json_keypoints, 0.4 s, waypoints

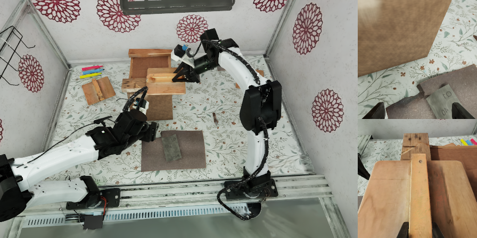R 391 -38 249, -2 88 -47, 100 -1 -5, 19. L 236 78 158, 67 -35 -65, -37 -92 11, 68. Camera -186 -29 861, 53 -2 -85, -6 -100 -2
{"right": {"points": [393.0, -143.6, 305.4, 371.1, -37.7, 249.8, 410.3, -38.0, 247.7]}, "left": {"points": [154.9, 119.6, 236.1, 219.6, 37.4, 162.7, 251.8, 118.5, 152.8]}}

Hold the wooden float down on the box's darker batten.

{"right": {"points": [393.3, -143.3, 303.3, 380.8, -37.8, 246.5, 400.7, -38.1, 245.2]}, "left": {"points": [194.9, 165.2, 291.9, 233.4, 61.0, 232.9, 286.0, 114.7, 221.3]}}
